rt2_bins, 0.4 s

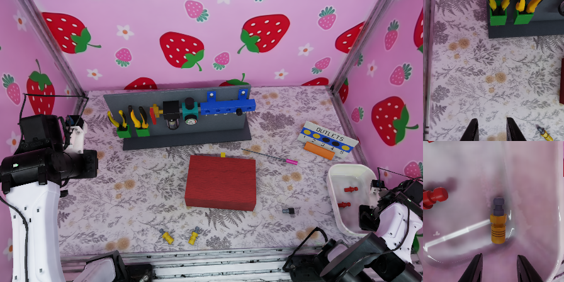R 110 -478 61, 12 -30 -95, -29 -92 25, 37. L 252 343 263, 50 0 -87, -1 -100 -1, 27. Camera -90 42 874, 55 -4 -84, -5 -100 1

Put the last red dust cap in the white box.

0 130 124 114 128 128 128 151 128 128 128 128 128 128 181
